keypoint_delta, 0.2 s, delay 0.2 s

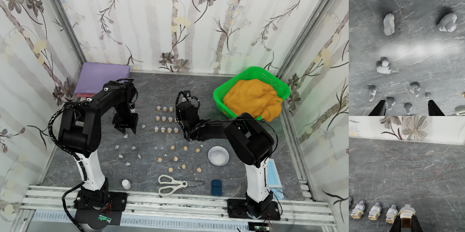R 62 797 603, -10 43 90, 99 2 10, 13. L -194 806 458, 6 98 -21, 100 -7 -6, 43. Camera 877, 1 83 56, 100 -2 0

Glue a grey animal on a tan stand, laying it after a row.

R501532515525510499514509494 L486518500485508509478500530
